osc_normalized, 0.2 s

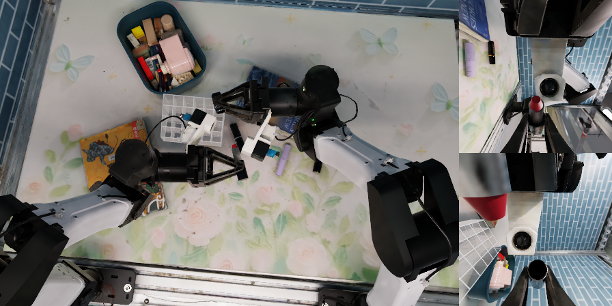R 382 43 185, -10 99 1, -2 -1 100, 20. L 260 1 168, 9 -100 -1, 2 -1 100, 20. Camera 152 5 750, 23 2 -97, 9 -100 0

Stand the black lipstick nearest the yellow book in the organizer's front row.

[0.000, 0.002, 0.000, 0.003, -0.009, 0.003, 0.66, 0.004, -0.004, 0.002, -0.001, -0.002, 0.011, 0.67]
